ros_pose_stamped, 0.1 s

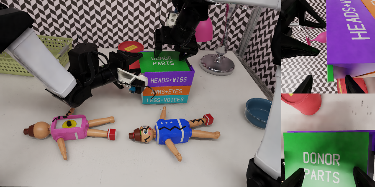R 406 -145 160, 35 18 -92, 8 -98 -17, 81. L 395 -48 137, 58 -82 -3, -2 2 -100, 51. Camera -157 -24 480, 76 -5 -65, -4 -100 3
right_pose: {position: {x: 0.4062, y: -0.1451, z: 0.1600}, orientation: {x: -0.979, y: -0.025, z: -0.180, w: 0.090}}
right_gripper: {position: 0.0810}
left_pose: {position: {x: 0.3951, y: -0.0480, z: 0.1371}, orientation: {x: -0.218, y: 0.683, z: -0.665, w: 0.210}}
left_gripper: {position: 0.0507}

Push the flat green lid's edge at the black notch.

right_pose: {position: {x: 0.4032, y: -0.1589, z: 0.1682}, orientation: {x: -0.979, y: -0.029, z: -0.178, w: 0.092}}
right_gripper: {position: 0.0802}
left_pose: {position: {x: 0.3951, y: -0.0480, z: 0.1371}, orientation: {x: -0.218, y: 0.683, z: -0.665, w: 0.211}}
left_gripper: {position: 0.0498}
